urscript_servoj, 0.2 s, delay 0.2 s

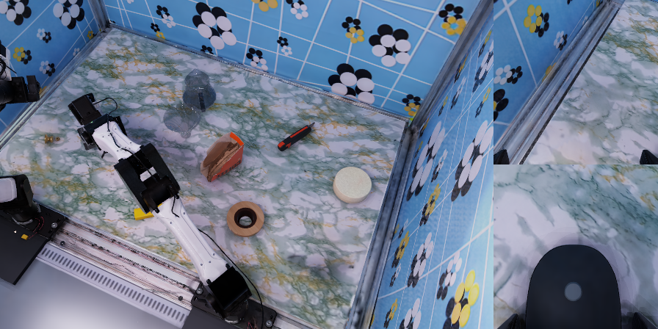R joints 65 155 134 -32 11 13, 312 273 14, 42 46 -78, 74 -67 1, 75. L joints 30 53 42 -28 0 0, 260 454 190, 66 38 -65, 49 -87 -1, 93. Camera -190 -422 1011, 49 21 -85, 40 -92 0
servoj([1.1285, 2.7076, 2.3443, -0.5533, 0.1883, 0.2211]) # right
rq_move(48) # right
servoj([0.5301, 0.9306, 0.7256, -0.4935, 0.0072, 0.0050]) # left
rq_move(0) # left

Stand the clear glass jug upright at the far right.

servoj([1.0564, 2.5145, 2.2464, -0.5747, 0.1845, 0.2108]) # right
rq_move(45) # right
